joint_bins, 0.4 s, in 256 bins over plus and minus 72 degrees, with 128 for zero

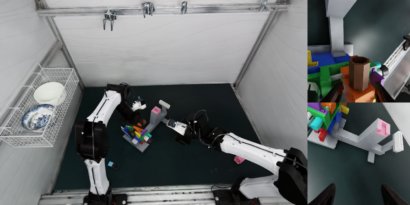R joints 41 77 49 -13 -1 -28, 290 -48 147, 55 50 -67, 83 -44 35, 72. L joints -13 111 101 -87 31 25, 316 149 160, -21 -47 -85, -52 -68 51, 52. Camera -129 82 875, 64 -2 -77, -4 -100 -1

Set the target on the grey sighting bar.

115 135 136 111 128 116 226 129 129 133 123 128 130 150
